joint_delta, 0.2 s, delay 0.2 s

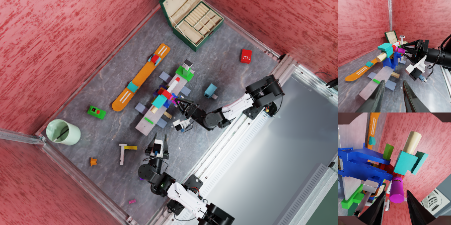R joints 66 105 42 63 64 -113, 301 0 178, 100 3 1, -2 41 91, 40. L joints 7 56 19 19 66 16, 256 178 189, 49 -86 -14, -87 -49 0, 34. Camera 149 255 1323, 13 -16 -98, -77 -64 0

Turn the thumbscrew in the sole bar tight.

R500503506493484493501 L500500500500500500501
